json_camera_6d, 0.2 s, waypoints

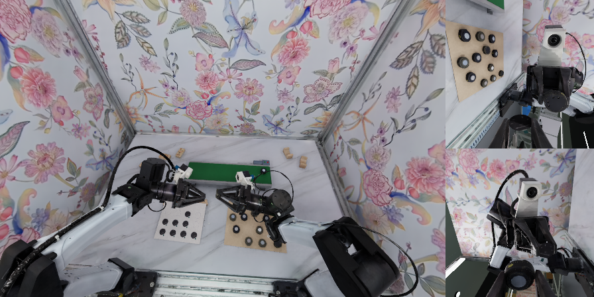R -5 155 618, -97 -23 2, -15 67 73, 30. L -76 169 639, 94 22 26, 34 -63 -70, 24. Camera 809, -1 -65 -76
{"right": {"position": [-0.005, 0.155, 0.618], "rotation": [0.179, -0.707, 0.685, -0.147, 0.669, 0.729], "gripper": 0.030}, "left": {"position": [-0.076, 0.169, 0.639], "rotation": [-0.011, -0.747, 0.665, 0.343, -0.627, -0.700], "gripper": 0.024}}

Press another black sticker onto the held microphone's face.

{"right": {"position": [-0.005, 0.155, 0.618], "rotation": [0.179, -0.699, 0.692, -0.138, 0.679, 0.721], "gripper": 0.022}, "left": {"position": [-0.068, 0.148, 0.615], "rotation": [0.034, -0.760, 0.649, 0.163, -0.636, -0.754], "gripper": 0.020}}
